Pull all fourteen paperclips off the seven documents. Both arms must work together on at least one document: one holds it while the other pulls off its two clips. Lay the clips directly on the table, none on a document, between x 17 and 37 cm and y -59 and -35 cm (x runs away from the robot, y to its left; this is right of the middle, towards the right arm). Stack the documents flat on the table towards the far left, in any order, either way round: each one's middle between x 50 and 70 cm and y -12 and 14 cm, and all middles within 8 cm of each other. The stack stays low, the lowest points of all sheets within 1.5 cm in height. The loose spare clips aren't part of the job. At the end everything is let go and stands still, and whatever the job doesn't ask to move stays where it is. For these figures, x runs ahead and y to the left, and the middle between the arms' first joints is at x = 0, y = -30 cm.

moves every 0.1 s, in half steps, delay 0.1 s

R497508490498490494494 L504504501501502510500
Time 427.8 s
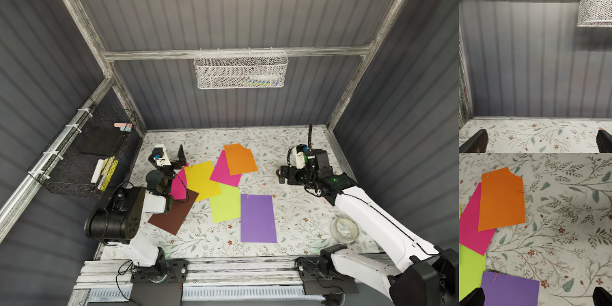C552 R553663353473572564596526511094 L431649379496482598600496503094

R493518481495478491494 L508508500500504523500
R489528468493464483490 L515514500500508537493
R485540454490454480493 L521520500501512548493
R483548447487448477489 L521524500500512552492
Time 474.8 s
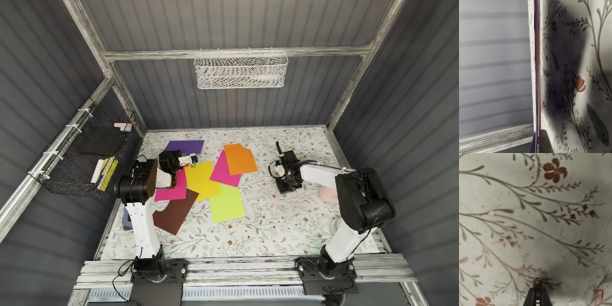C552 R556704354494598518597502526005 L424695407498530596502596470000

hold
hold
hold
R498500501500500500514 L500498500501500502524
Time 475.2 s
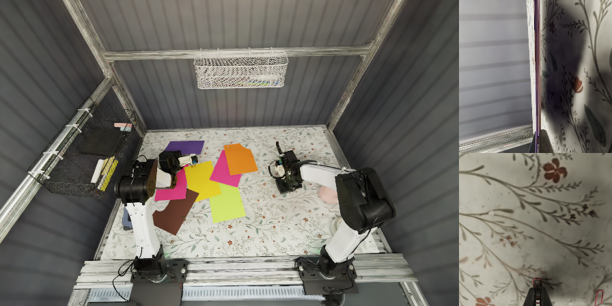C552 R556704354494598518597502526005 L424695407499530595502595470000

R500500500500500500512 L500498500501500502524
R500500500500500500507 L500498500500500500517
hold
hold
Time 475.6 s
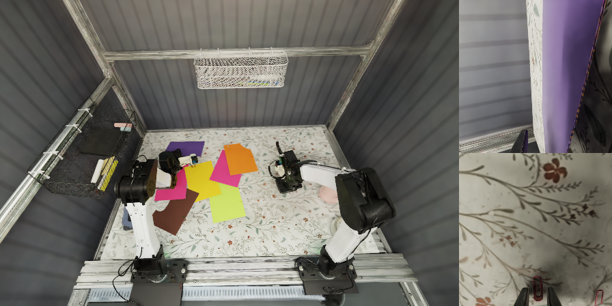C552 R556704354494598518597502526017 L424695407499530595501595470024

hold
L501504496490500501500
L501512489479500500500
R500476500 L500516485471500500500
R498450501 L500506484466500499500
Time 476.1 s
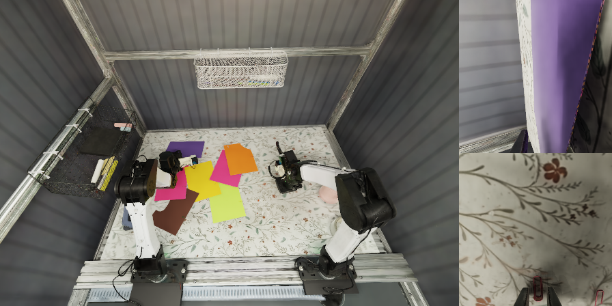C552 R556704354494598518597502526017 L424699406499537593502593464024

R498432501 L499494482471500500500
R499422498 L500490477473500499500
R500444494 L501494466477500500500
R503470487 L501496458482500501500
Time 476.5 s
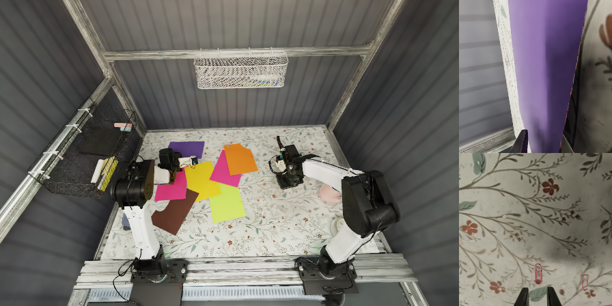C552 R556695356493598519597502526017 L424700403499550587502587450024

R502490485 L502488454487500499500
R501494489 L504484447489498499500
R500492494 L518458466491490490500
R499492496 L530432488493482481500
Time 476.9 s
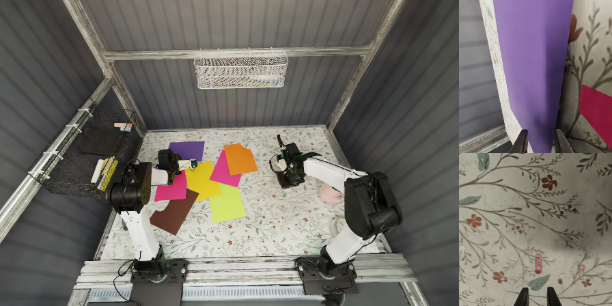C552 R556694354494598517597501526017 L425700397499556583503583444024

R499492498 L531428500496480478500
R499492498 L540424510496474472495
R500494500 L542432511492466465495
L530454504492470471500
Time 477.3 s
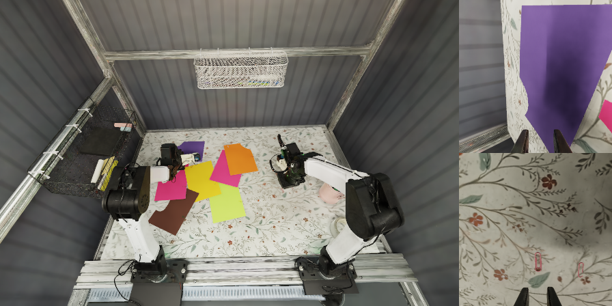C552 R556693354494598518597501526017 L431691398499557582515581443021

L539470508493468469500
L544486509492464465500
L555490518491460461500
L565500526492458457500
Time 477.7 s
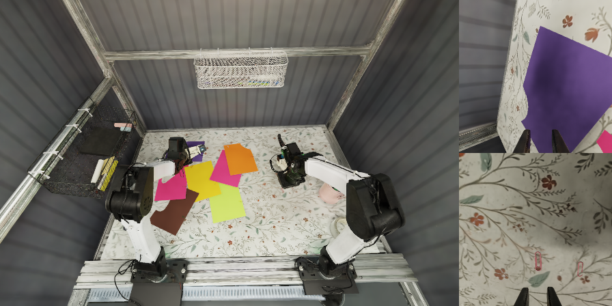C552 R556692354494598518597501526017 L440685402498559580534576445020

L564520520488456456500
L558530515483454455500
L556526516484452457500
L559518519486452456500
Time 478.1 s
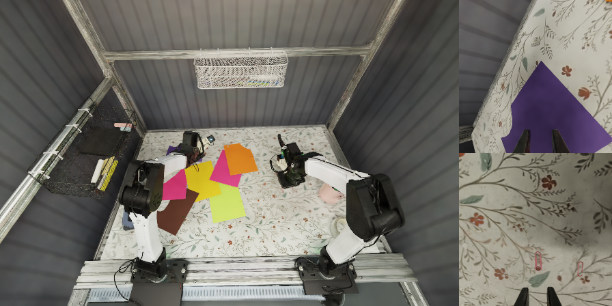C552 R556692354494598518597501526017 L453686407498563578558564450020

L562518520488452456500
L561520519488454456500
L559524517486454458500
L556524516486454458500
